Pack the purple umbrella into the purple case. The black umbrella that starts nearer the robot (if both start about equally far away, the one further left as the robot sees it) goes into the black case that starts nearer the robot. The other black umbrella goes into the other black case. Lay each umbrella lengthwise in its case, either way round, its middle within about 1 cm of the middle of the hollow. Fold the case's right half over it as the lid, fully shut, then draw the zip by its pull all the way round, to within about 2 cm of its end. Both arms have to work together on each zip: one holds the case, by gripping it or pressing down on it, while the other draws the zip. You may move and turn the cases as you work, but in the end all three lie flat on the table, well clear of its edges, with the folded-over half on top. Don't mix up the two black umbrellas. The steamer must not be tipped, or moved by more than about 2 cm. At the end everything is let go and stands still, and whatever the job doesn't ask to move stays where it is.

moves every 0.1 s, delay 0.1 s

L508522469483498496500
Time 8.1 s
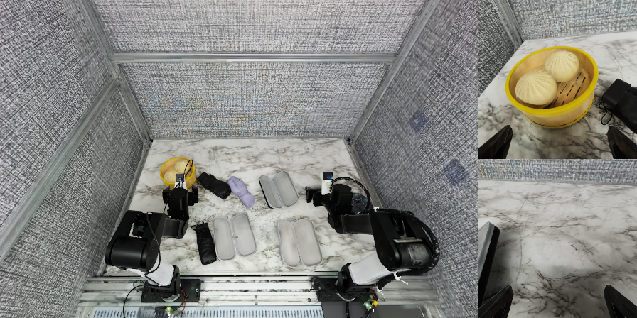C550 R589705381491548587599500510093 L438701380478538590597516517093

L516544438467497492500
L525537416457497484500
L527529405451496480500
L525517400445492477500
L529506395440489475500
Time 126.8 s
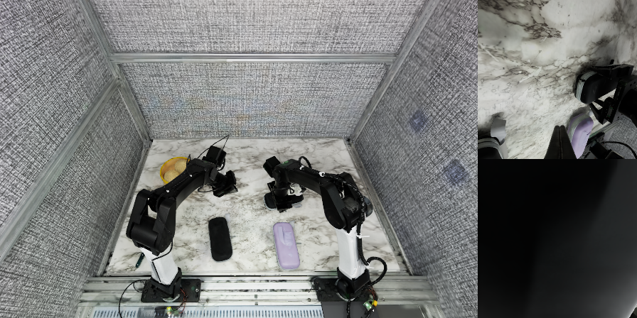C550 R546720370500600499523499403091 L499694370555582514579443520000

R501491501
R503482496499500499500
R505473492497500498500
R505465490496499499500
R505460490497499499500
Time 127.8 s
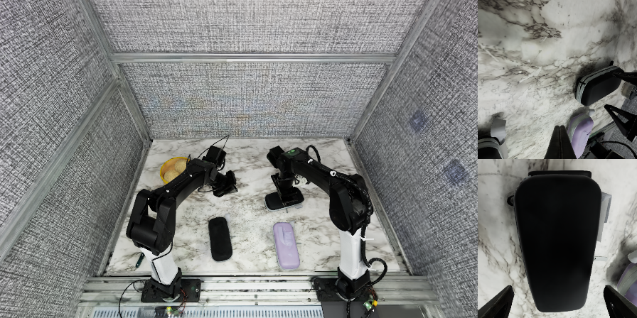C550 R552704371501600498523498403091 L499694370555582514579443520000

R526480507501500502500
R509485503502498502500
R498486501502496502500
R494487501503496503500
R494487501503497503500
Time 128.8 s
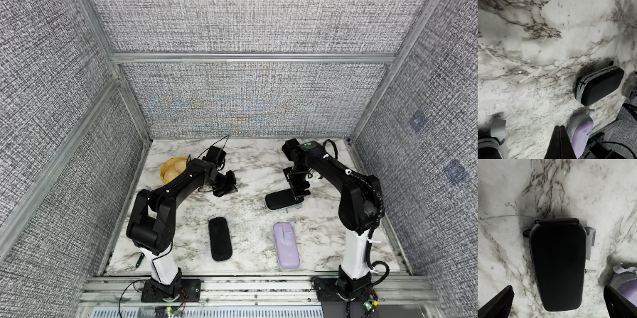C550 R560699374500600499522499402091 L499694370555582514579443520000

R498501498
R499501499
hold
hold
hold
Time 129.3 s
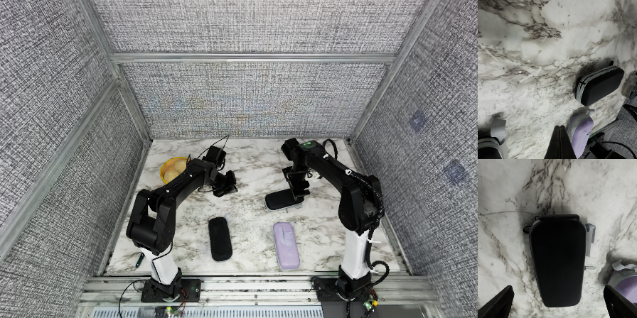C550 R559699373500600499522499403091 L499694370555582514579443520000

hold
R498512505501496505500
R496523510502492510500
R499531509501493511500
R502534507500496510500
R502531508501498508500
R500531507500499507500
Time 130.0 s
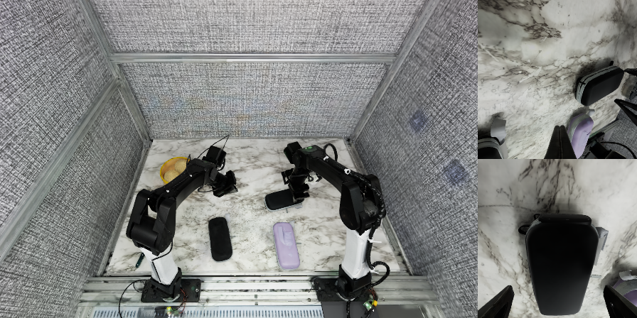C550 R559707374490599498529501404091 L499694370555582514579443520000

R499532505499499507500
R501534503498500506500
R504536499496500504500
R506536496495501502500
R505528497496501501500
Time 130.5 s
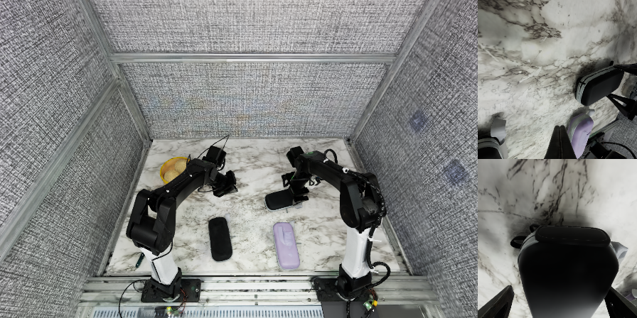C550 R559714374484599497529501404091 L499694370555582514579443520000

R504521498497501501500
R504517499
R504516499
R505516498497501500492
R504515498497501499492
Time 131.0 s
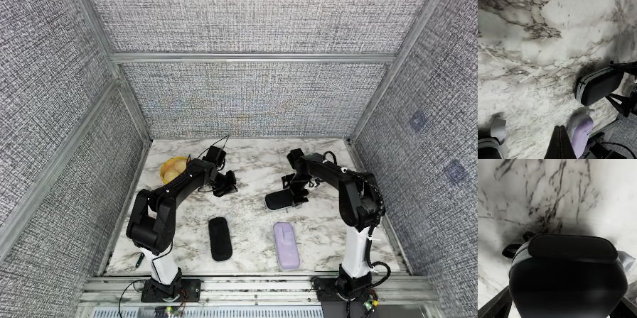C550 R559716373483598496529501404087 L499694370555582514579443520000

R504514498497501499484
R502513499498500499484
R502512500499500499484
R502512500499500499492
R502512500499500499492
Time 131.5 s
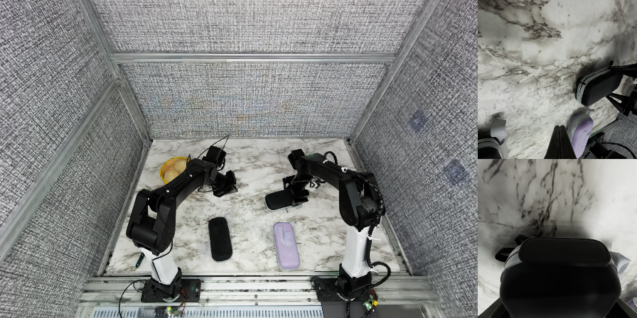C550 R559716373482598494528500404082 L499694370555582514579443520000

R502512500499500499492
R502512500
R502512500
R502512500
R502512500
R502512500
R502512500
R502512500
R502512500
R502512500
R502512500
R502512500
R502512500
R502493499498508499490 L504496507514496510507
R503475499498516499490 L509492514528492519507
R507467496498523499490 L528484500538496525510
R510460493499527499490 L545471488544501525507
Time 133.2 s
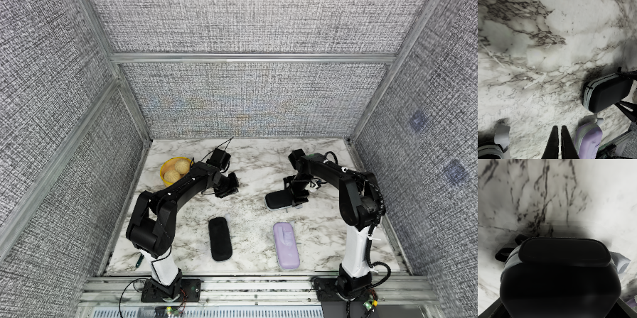C550 R561715372483598493516496401082 L506694367541586531589455507008

R509454496502523501490 L553464481547504524509
R506449499506518502490 L554463479547504523506
R503458499506512502490 L558465478546505520510
R501468498504507501490 L564464476545507517507
R500476498503505501490 L566477480538507512508
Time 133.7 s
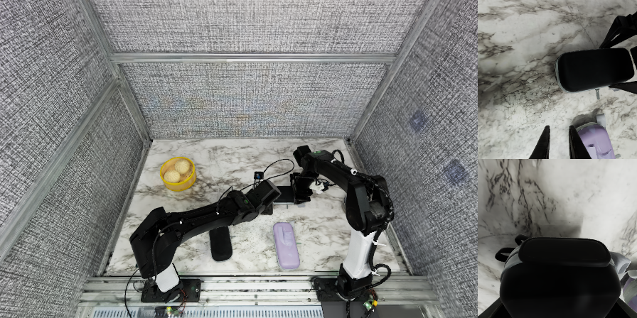C550 R563708372482598498500498400082 L532686350531573561595482473021

R500478498503503501490 L565488483530507506505
R500477499503503501490 L540507500520503504500
R500477499503502501490 L519519516513498503500
R499479500503502501490 L504519522508496502500
R499482502504501501490 L499519520506496502500
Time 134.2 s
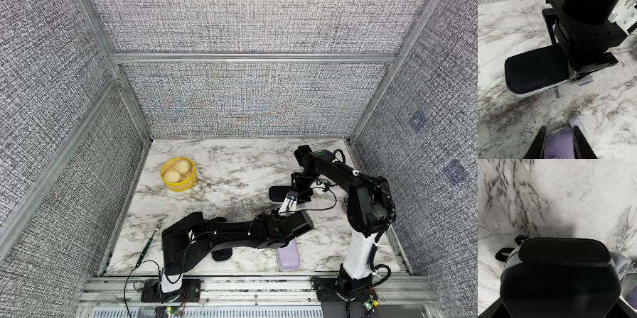C550 R563704371482598499498498400082 L548693346531562572593498462025

R498489503503500501490 L498511513505497501500
R499495503 L499505508504497500500
R499500503 L499500505504498500500
R499501502 L499499505504498500500
R499501501 L498499505504498500500
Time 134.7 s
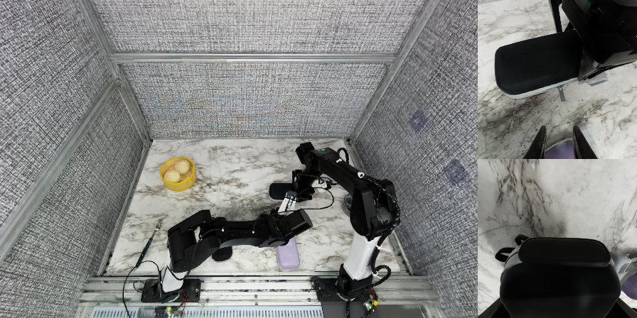C550 R563702371481598501497500400082 L548695348530561573593499463025

R500502501 L498500505504498501500
R500502501 L498501504503498501500
R500502501 L498501502
R499502501 L499501501
R499502500
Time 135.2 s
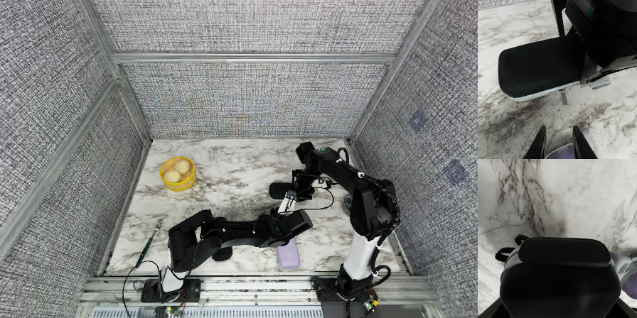C550 R563702372481598501497501400082 L548695349528559576594500465025

R499503500
R500503500
R500503500
R500503500 L506504505
R500502500 L511506510499499500500
R500502500 L515506515
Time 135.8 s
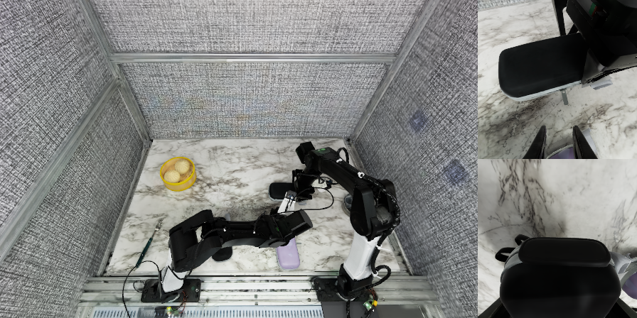C550 R563702372481598501497501400082 L548697350527559576594502465025

R500503500 L517500518500498497500
R500503500 L514497516501499496500
R500502500 L512497514500500497500
R500502499 L509500513
L509500513
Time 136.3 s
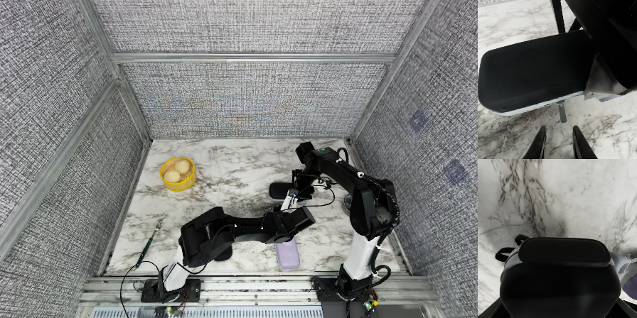C550 R563702372481598501498501400082 L551701356524559577595503468025

L508498509500500497500
L509495505499501497500
L510492502499501496500
L509490502500501496500
L508492501499501496492
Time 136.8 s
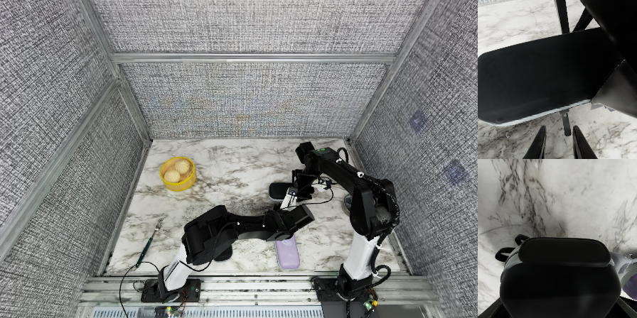C550 R563702372481598501498501400082 L551702357524559577595503468025

L508492501499501497492
L507493501499501497486
L504496500499501498488
L500501499499501500490
L499502500499500500494
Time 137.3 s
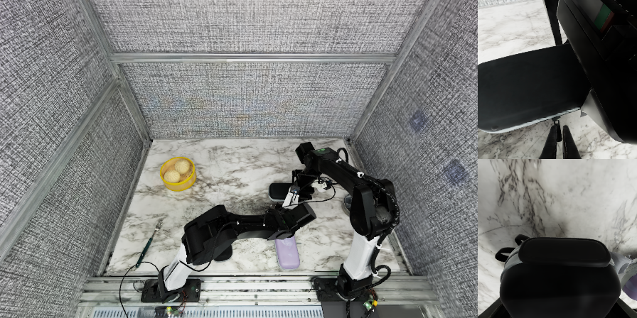C550 R563702372481598501498500400082 L553700358526558577595500467004

L499502500
L499502500
L499502500
L499502500
L499502500
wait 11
R500500500500496500490 L496499500
R501500499500491500490 L493497500501499499497
R502500500499488500490 L487497498
R503499501499486500490 L481496497
R504497501499484500490 L479493495501500500497
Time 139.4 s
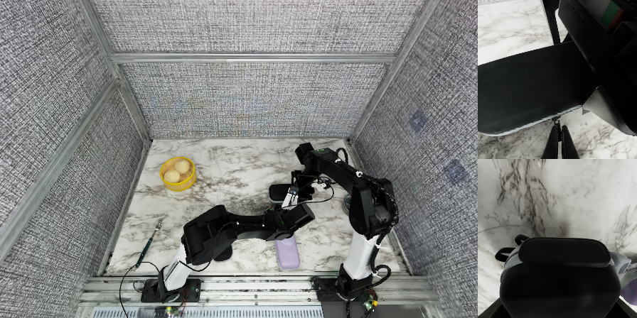C550 R563704371481598498508499400082 L552702356529559576594498466004

R506494502500482499490 L480490495502502500497
R509493503500480499490 L482490493502506501497
R511494505500477499490 L485490491502510501497
R512495506500475499490 L488491492502514502497
R511495507500473499490 L490492493502517502497
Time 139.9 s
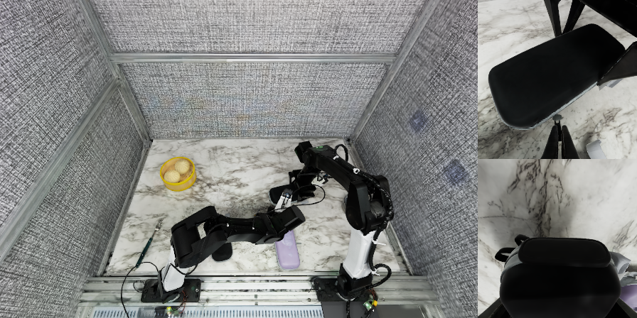C550 R564704373481598493531499405082 L546701353537559572590497456004

R509495506500472499490 L494492496502518502497
R509495506500470499490 L496493498502519502497
R509495504499470499490 L500493500503520501497
R509495502498470498490 L502493500503520501498
R509495499497470498490 L504493499503521501498
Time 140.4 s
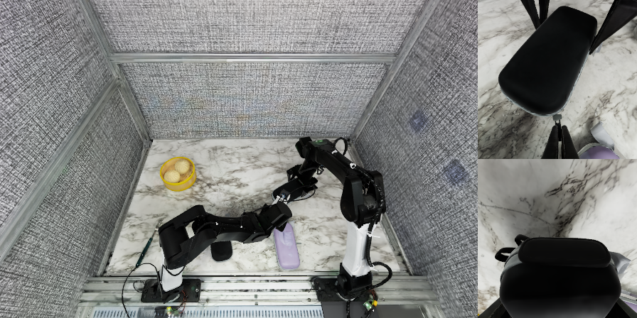C550 R565704378483598491557502418082 L545702353550560563580498439004

R509494498497470498490 L505493499503521501498
R509495496496470498490 L504493498503521501498
R509495496496470498490 L503494497503521501498
R508495495496470498490 L503494497502521501498
R509495496496470498490 L503494496502521501498
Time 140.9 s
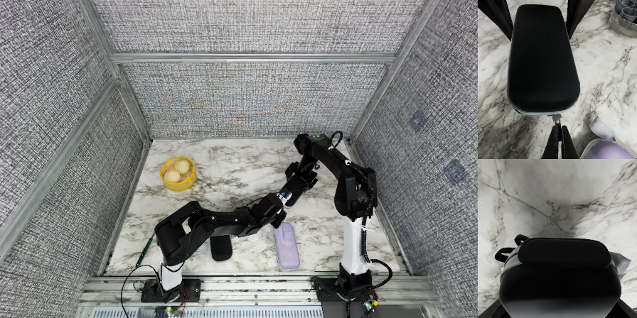C550 R566704381487598486581502441082 L546702354563560550563498423004

R508496500498469498490 L505493497503521500498
R507496504500469498490 L508493498503522500498
R507501506501469498490 L512496501503522500498
R508505507502470497490 L515500504504521499498
R508513506502471497490 L518509507503520500498
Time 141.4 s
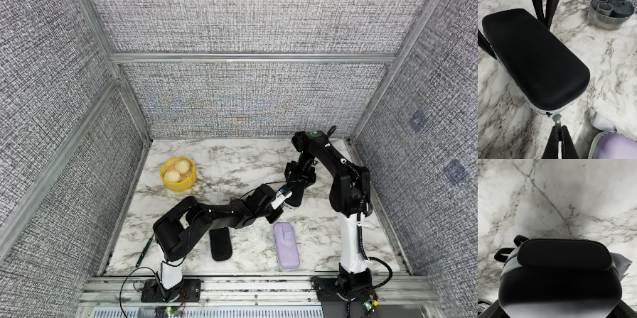C550 R566704383491598483595503470082 L548702357572559535545498411003

R507518504501472496490 L518513509502518500498
R507520503500473497490 L518515513502515500498
R506521500499476497490 L516516516502512500498
R506515496497482497490 L511510511502508500498
R505513492496484497490 L509508513503506501498
